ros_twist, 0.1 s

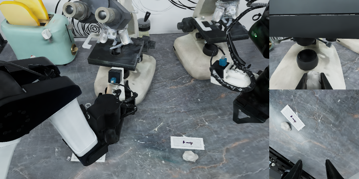R 217 -254 143, 11 12 -99, 71 -70 -1, 45. L 383 32 79, 98 -18 -6, -18 -98 0, 22. Camera -59 3 553, 66 -1 -75, -4 -100 -2

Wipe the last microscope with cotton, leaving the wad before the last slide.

right_twist: {linear: {x: 0.000, y: 0.000, z: 0.000}, angular: {x: 0.00, y: 0.00, z: 0.00}}
right_gripper: {position: 0.045}
left_twist: {linear: {x: 0.022, y: 0.089, z: 0.001}, angular: {x: -0.02, y: -0.02, z: -0.06}}
left_gripper: {position: 0.015}
